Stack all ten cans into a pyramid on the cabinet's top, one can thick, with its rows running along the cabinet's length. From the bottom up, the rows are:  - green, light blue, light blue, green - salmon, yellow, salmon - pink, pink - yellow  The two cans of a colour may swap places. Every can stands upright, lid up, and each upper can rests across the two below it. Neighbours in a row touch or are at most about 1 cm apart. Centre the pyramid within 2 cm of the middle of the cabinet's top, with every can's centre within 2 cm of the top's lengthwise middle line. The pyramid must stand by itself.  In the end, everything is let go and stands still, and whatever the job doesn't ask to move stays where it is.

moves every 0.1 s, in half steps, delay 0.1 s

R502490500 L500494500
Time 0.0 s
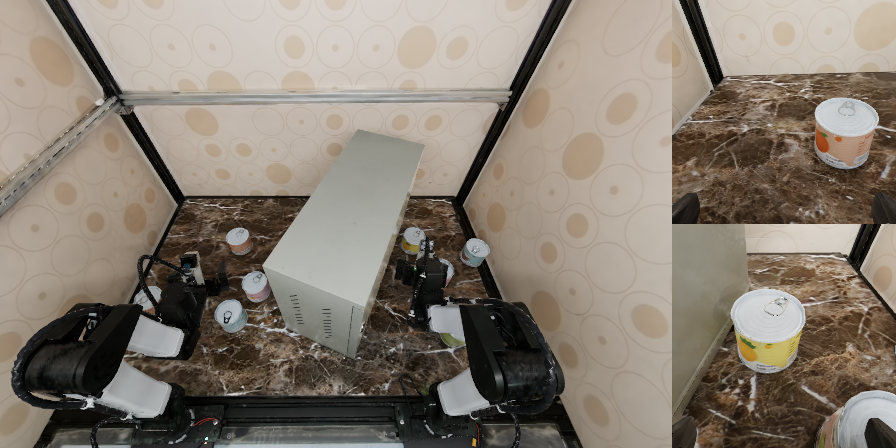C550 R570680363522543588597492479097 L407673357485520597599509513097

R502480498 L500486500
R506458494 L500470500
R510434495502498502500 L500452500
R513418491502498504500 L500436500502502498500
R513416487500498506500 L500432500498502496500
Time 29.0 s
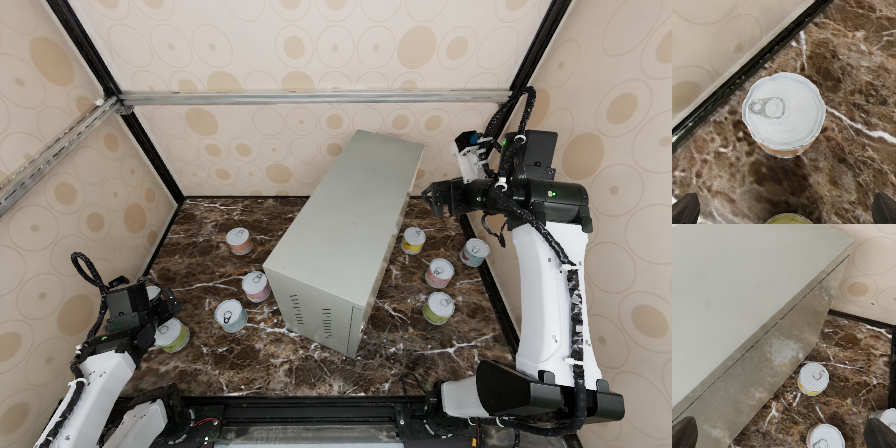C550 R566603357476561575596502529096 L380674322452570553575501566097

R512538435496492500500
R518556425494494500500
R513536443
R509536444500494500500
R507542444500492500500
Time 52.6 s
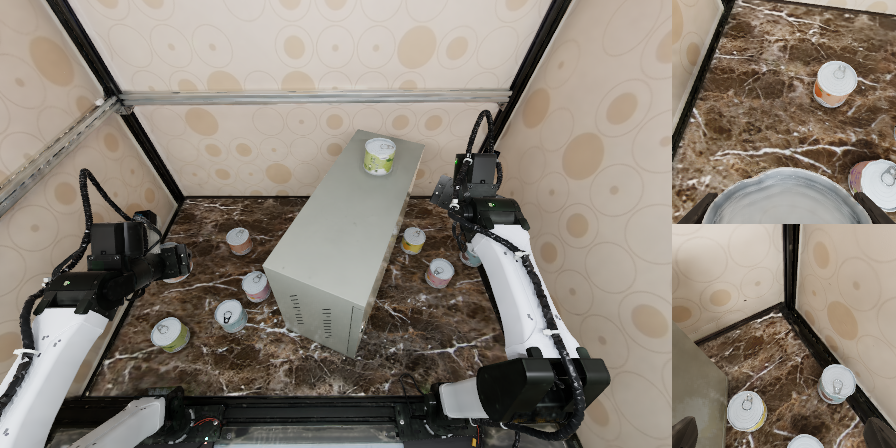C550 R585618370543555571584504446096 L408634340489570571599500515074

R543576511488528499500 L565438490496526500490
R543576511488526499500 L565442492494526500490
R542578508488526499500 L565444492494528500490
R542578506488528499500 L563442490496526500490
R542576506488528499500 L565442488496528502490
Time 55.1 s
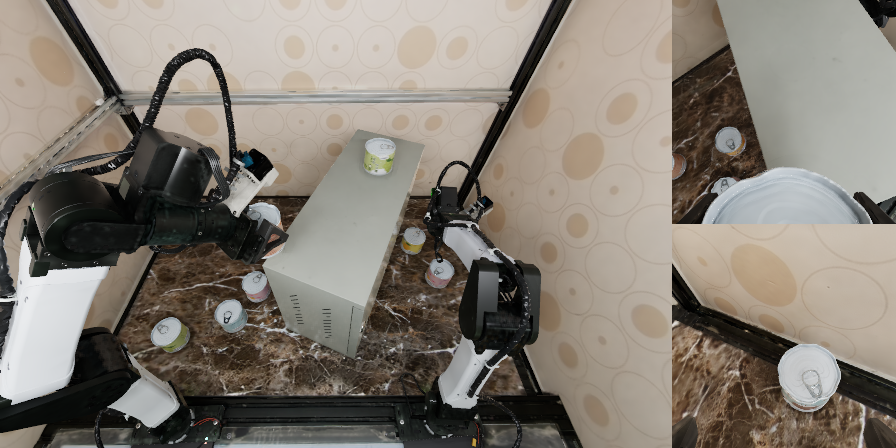C550 R606661378574557536540506409096 L477591326550569552572500431074

R527562478484518493500 L546512503498510502490
R525558477482518493500 L540510504498508500490
R523556477482518493500 L534506504500508500490
R523556477482516493500 L530506504500506500490
R521552479482516493500 L532506504500506500490
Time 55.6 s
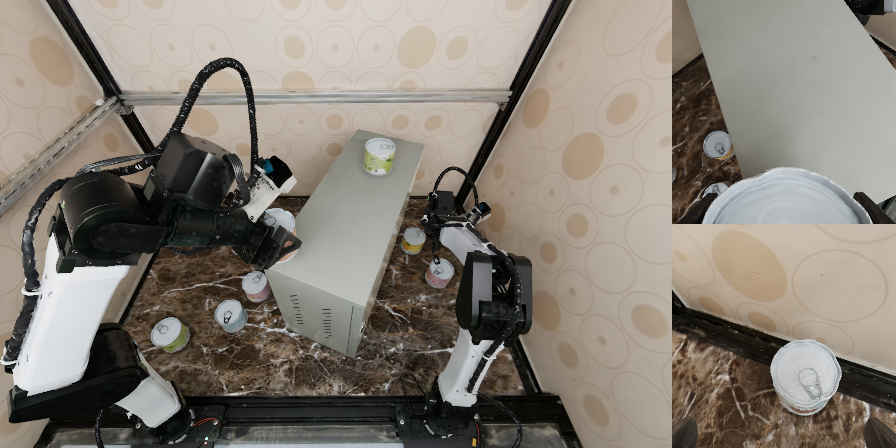C550 R607667378576556532535505406096 L482593325552570549568501427074

R521546479484516491500 L534506506498506500490
R521542481484514491500 L530506506498506500490
R519536481484512493500 L522506505
R519530481484510493500 L516506503
R517528481484508493500 L514506503
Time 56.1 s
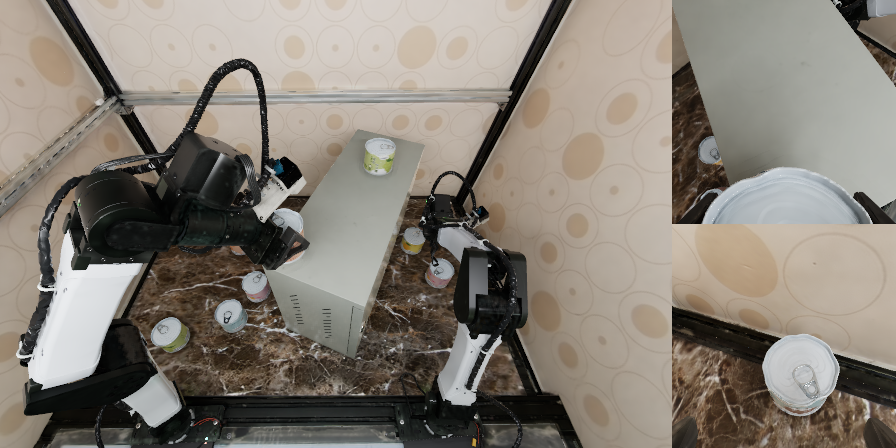C550 R608669378578556529532505405096 L485593325553570548567500426074

R517526483484508493500 L514506503
R517528483484508493500 L514506505
R517528481482508493500 L514506505
R515526481484506495500 L512506505
R511516483488506497500 L510504503
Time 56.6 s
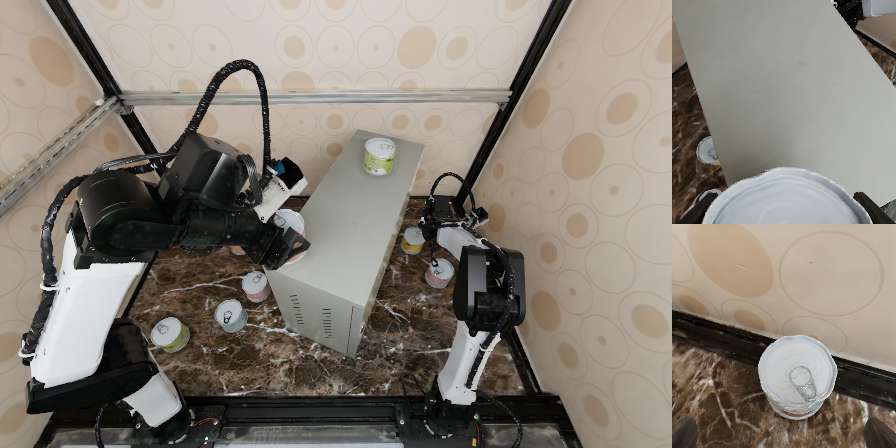C550 R609672377580555525530501404096 L486594325552571547566500425074

R505506488492504498500 L506498502
R500502494 L502496500
L502496502
R498504500 L500496502
L500496502
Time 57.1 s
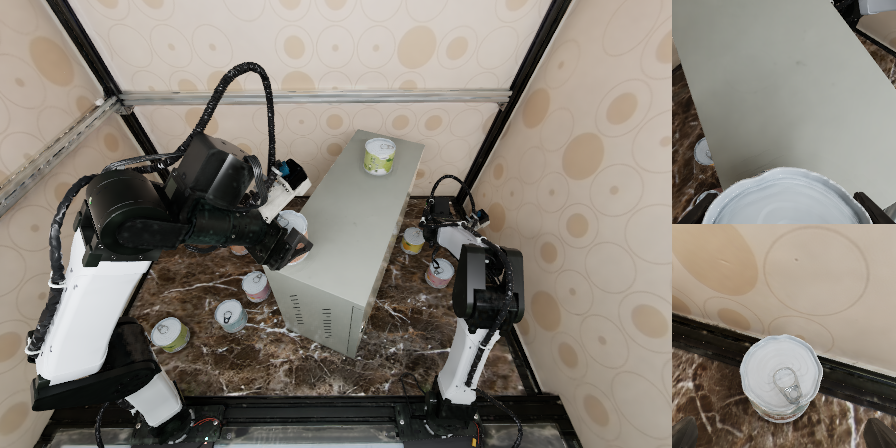C550 R610673375581555522528497404096 L486594325553571546566500425074

hold
hold
L500496502
hold
hold
hold
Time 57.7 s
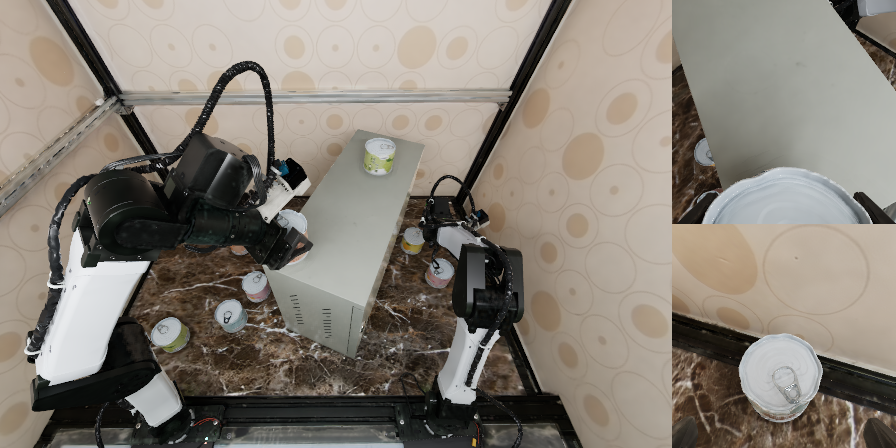C550 R610673375581555522528497404096 L486594325553571546566500425074

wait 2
R510512505 L502504504
R522524509 L502508506
R539542516 L504518506
R555556521 L500524504
R559564523 L494518500
R557568527504492502500 L490506495506500492490
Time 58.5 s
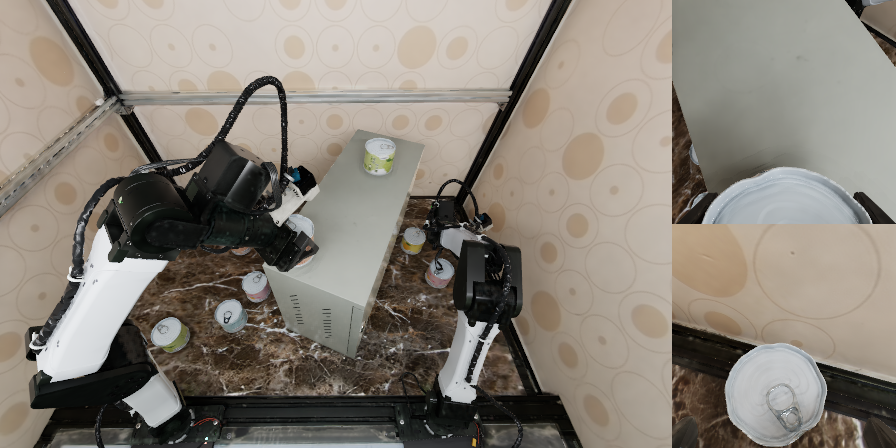C550 R619681376582554518524496403096 L489601327551574544565500424074

R533548526504490504500 L488490495509500490490
R525542525504490504500 L488490495507498490490
R523542523504490504500 L490496497506498492490
R521540521504492504491 L490506497
R517534519504492504491 L488508497
